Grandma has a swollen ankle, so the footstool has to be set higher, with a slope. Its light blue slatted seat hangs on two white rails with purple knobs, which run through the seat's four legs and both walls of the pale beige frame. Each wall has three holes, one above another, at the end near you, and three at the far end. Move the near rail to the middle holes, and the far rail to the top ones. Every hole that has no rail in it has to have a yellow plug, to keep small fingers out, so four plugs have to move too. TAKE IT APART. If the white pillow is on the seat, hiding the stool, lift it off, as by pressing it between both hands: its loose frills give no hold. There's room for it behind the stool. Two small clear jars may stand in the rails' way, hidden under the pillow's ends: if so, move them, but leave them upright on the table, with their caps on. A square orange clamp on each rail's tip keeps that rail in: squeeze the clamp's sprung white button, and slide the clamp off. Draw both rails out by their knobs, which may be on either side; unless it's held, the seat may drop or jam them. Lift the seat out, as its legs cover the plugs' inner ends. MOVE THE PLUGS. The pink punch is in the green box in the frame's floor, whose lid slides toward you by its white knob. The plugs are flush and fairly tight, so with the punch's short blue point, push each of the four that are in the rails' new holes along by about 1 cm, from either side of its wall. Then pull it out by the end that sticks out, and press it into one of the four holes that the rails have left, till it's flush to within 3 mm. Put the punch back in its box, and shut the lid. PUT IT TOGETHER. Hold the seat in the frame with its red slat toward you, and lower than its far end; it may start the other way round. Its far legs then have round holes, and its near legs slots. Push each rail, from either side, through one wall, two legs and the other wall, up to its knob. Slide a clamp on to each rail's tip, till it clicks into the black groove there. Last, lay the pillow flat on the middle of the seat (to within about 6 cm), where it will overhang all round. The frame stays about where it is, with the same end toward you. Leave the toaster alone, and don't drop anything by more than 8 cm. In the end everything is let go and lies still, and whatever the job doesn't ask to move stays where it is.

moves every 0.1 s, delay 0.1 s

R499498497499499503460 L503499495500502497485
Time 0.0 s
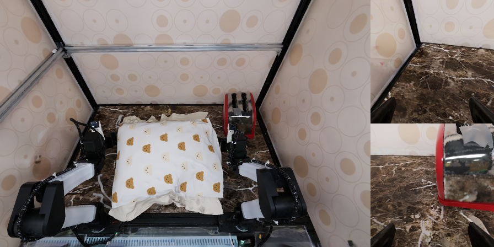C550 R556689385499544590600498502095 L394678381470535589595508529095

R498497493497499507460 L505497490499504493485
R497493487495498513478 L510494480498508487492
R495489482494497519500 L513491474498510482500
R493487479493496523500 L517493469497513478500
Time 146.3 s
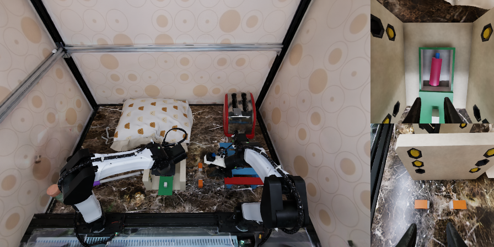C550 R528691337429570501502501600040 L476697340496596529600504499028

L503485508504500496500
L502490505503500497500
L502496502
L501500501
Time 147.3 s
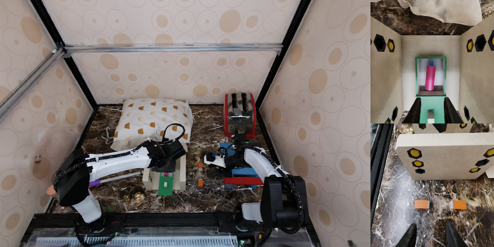C550 R528691337429570501502501600040 L477694344502594535600499497028

L501532514505508501500
L503528512505507500500
L503528508503505500500
L501525504501504501500
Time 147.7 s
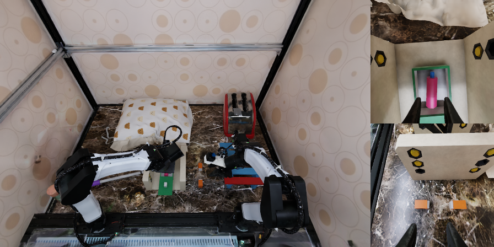C550 R528691337429570501502501600040 L477701348505592540600499490028

L500525502
L499523500
L497524498
L496522497499500503500
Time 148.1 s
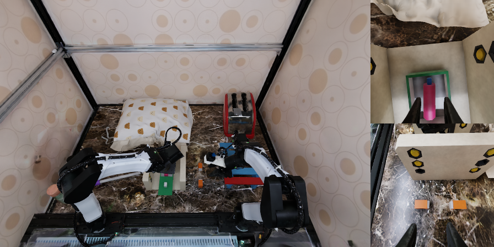C550 R528691337429570501502501600040 L478705349507591542599498488028

L496522497498500503500
L495522497498500503500
L495523496498500503500
L494523495498500503500
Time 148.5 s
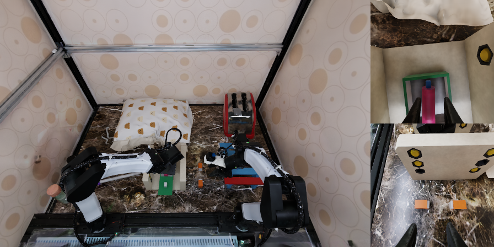C550 R528691337429570501502501600040 L478707350507590542599498488028

L494520495498500503500
L495517496498500503500
L495515496498500503500
L495515495498500503500
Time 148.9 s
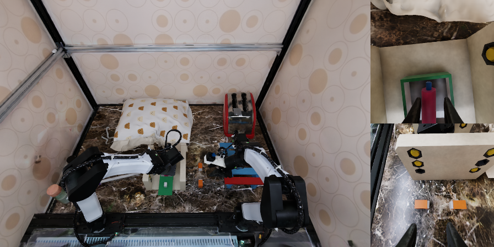C550 R528691337429570501502501600040 L478709350507590542599498488028

L494515495498500503500
L494515495497500503500
L495513495497500503500
L497508496
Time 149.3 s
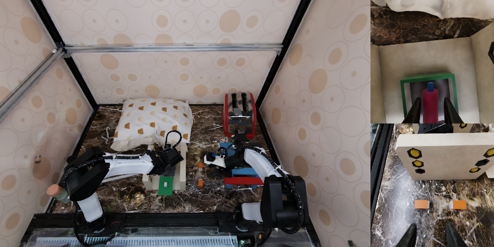C550 R528691337429570501502501600040 L478710349506590542599499488028

L499503497
hold
hold
hold
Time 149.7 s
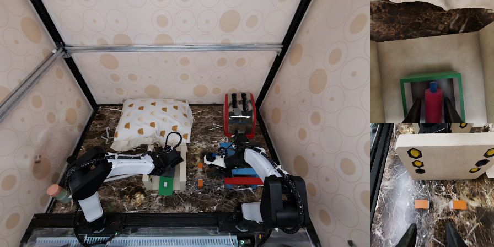C550 R528691337429570501502501600040 L477713349504591541599501488028

hold
L501499499500500500492
L501499499500500500492
L500499499500500500485
L500499500500500500487
L500499500500500500488
